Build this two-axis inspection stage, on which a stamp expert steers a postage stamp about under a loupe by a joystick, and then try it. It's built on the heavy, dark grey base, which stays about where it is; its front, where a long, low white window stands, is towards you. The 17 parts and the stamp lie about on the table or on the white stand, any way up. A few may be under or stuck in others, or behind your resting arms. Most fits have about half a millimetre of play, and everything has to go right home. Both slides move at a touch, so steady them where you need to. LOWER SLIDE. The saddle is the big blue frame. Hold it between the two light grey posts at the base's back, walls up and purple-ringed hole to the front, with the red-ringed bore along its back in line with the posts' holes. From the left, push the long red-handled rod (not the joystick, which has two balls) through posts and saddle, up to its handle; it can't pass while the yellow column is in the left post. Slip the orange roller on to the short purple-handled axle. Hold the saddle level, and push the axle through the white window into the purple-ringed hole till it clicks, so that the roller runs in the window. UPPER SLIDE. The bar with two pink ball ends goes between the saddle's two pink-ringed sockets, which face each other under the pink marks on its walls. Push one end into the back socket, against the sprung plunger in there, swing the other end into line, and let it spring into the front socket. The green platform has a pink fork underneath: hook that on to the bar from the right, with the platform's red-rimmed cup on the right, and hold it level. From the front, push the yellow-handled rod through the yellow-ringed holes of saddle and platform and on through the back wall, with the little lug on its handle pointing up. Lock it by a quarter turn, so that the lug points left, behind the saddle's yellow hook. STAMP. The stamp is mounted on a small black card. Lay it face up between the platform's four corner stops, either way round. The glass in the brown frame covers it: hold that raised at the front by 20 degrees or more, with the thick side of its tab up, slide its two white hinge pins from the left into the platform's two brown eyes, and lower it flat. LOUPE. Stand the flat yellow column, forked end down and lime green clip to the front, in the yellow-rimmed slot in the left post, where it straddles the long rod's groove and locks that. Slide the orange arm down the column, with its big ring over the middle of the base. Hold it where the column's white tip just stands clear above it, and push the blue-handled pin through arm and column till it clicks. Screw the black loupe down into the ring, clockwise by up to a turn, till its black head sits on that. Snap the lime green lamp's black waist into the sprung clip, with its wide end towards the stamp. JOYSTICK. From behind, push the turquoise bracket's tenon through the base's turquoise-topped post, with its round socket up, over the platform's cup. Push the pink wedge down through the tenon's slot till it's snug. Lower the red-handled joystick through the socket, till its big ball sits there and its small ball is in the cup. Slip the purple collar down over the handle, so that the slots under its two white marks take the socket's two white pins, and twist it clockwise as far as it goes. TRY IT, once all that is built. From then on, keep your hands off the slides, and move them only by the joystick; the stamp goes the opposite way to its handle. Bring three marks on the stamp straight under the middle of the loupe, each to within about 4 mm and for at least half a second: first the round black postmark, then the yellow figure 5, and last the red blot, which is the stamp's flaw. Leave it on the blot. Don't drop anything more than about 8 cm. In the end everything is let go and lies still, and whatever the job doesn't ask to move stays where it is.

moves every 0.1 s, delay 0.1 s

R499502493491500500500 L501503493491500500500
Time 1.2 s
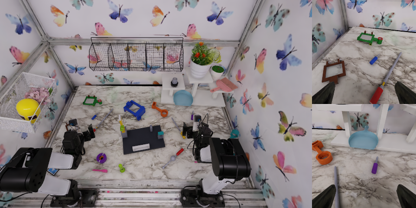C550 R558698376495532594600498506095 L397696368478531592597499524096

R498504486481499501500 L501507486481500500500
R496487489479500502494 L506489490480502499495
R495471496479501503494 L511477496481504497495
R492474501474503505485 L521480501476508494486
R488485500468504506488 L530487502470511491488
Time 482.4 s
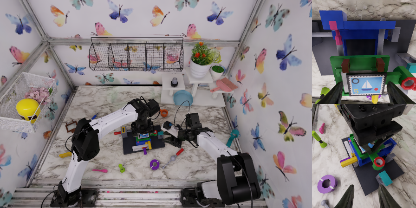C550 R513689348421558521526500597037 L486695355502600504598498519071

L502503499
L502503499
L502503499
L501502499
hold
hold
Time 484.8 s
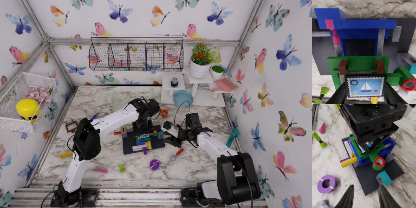C550 R513689348421558521526500597037 L487696355501600502598498519055

L500499500500500500495
L500499500500500500495
L500499500500500500507
hold
hold
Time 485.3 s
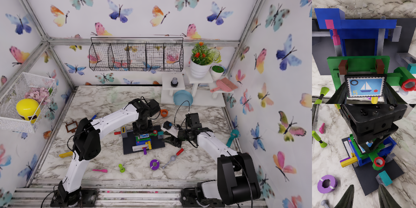C550 R513689348421558521526500597037 L487696355501600502598498519055

hold
L500492500
L500485500
L501486500
L501491500
L499498499
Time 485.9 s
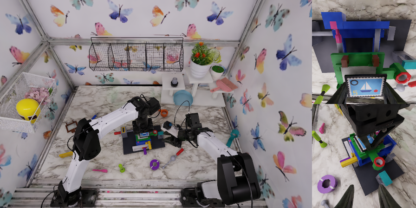C550 R513689348421558521526500597037 L487693355502600503598498519055

hold
hold
hold
hold
hold
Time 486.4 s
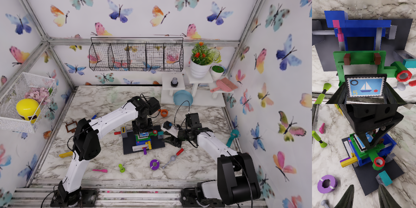C550 R513689348421558521526500597037 L487692355501600502598498519055

L500502500
L500502500
hold
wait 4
L497503504505500502500
L495505507508500505500
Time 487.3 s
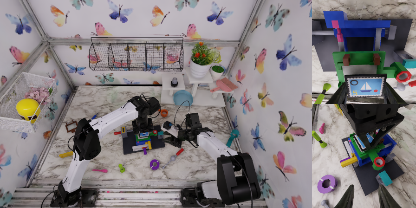C550 R513689348421558521526500597037 L487692355501600502598498519055

L494506509511500506500
L495501510511500505500
L496499505508500503500
L498496500506500502500
L497497496504500502500
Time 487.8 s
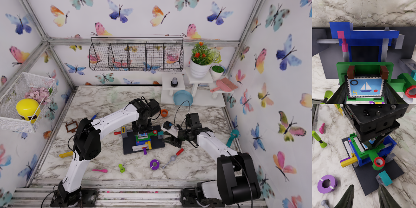C550 R513689348421558521526500597037 L484696357495600508598503519055

L496499494503499503500
L496498494502499502500
L496498494
L496498494
L496498494
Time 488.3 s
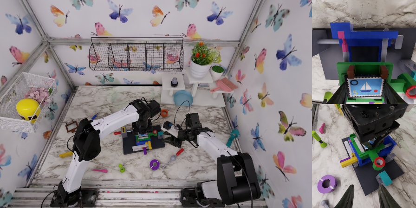C550 R513689348421558521526500597037 L485696357495599510598503519055

L496498494
L496498495
L497498495
L497499497
L497499498
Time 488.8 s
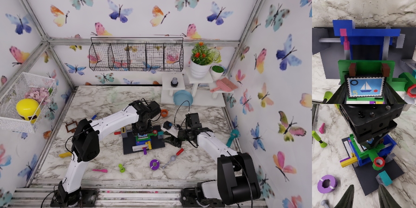C550 R513689348421558521526500597037 L484696356494599511598504520055

L498499498
L498499499
L498499499
L498499499
hold
hold
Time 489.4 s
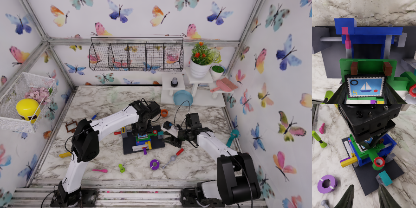C550 R513689348421558521526500597037 L484696356493599510598504520055

hold
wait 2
L501500501
L501502501
L501503501
L502503501
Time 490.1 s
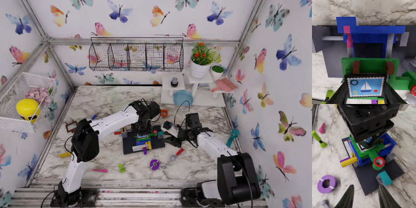C550 R513689348421558521526500597037 L483696355493599510598505520055

L504503502
L506503503
L508503503
L510504503
L512505504
L515507507
L515510508
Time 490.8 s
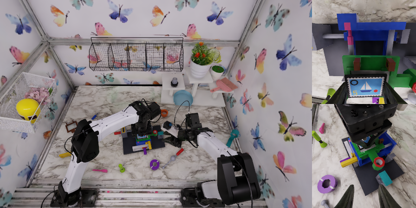C550 R513689348421558521526500597037 L483695354492599510598506519055

L515512508
L513511508
L512510507
L511512507
L510513507
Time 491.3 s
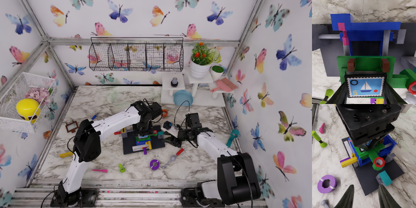C550 R513689348421558521526500597037 L485696355492599510598506519055

L500500500500500500500
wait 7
L501497500
L500492500
L500493500
L501493500
L503493501
L504493501
L504493501
L505494501
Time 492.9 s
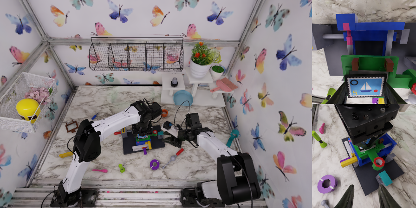C550 R513689348421558521526500597037 L484695354490599509598508519055

L505496502
L506497502
L505499502
L504500502
L503501502
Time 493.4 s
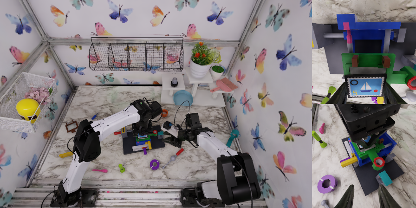C550 R513689348421558521526500597037 L484694354491599509598507519055

L502501502
L502501502
L502501502
L501501501
hold
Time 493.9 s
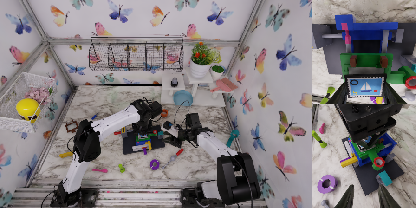C550 R513689348421558521526500597037 L485693355492599510598506519055

hold
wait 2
L498503501
L496504503500499499500
L495506503
L494507503
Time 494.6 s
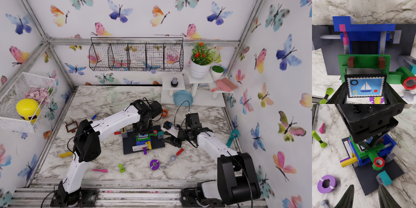C550 R513689348421558521526500597037 L485694355493599510598505519055

L495503501
L495501501
L495501501
L495501501
L495501501
L495501501
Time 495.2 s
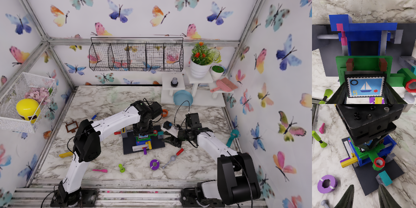C550 R513689348421558521526500597037 L485695355493599510598505519055

L495501501
L495501501
L496500501
L496500501
L496500501
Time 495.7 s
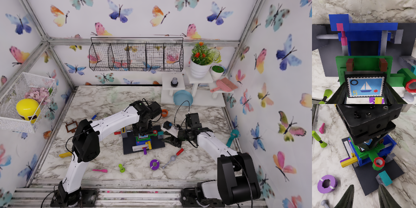C550 R513689348421558521526500597037 L485695355495599510598503519055

L496500501
L497500500
L497500500
L498500499
hold
hold
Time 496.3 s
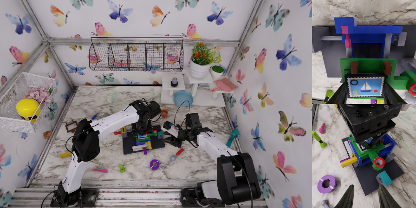C550 R513689348421558521526500597037 L484695356493599510598505520055

L502500499
L502500499
L502500499
hold
L502501499
L503505498
L502506498
L502507499
L504506498
L506505497
L508504496
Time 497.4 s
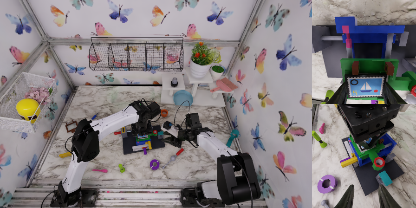C550 R513689348421558521526500597037 L483696355493599510598505520055

L510504495
L510504495
L509504496
L508505497
L507507498
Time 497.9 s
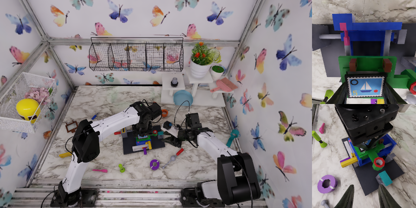C550 R513689348421558521526500597037 L484696355493599511598505519055

L500500500500500500500
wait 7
L500501501498499499500
L499503502497499499500
L500505501495499498500
L501507500494499497500
L501509500494499498500
L502510500496500498500
L506511499497501499500
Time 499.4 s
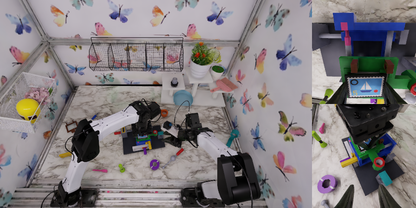C550 R513689348421558521526500597037 L484696355494599508598504520055

L509513499497501499500
L508513500497501499500
L507512501497501499500
L506512501
L507512500497501499500
L500500500500500500500
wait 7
L502500500
L503501501499500500500
L505501502498500500500
L506502503
L507504502497500499500
L507505502497500499500
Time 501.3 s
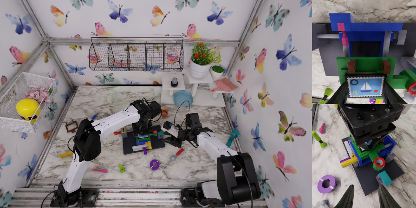C550 R513689348421558521526500597037 L485696355494600507598505520055

L507505502497500498500
L508505501
L508505501
L507504501
L500500500500500500500
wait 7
L500500500500500500516
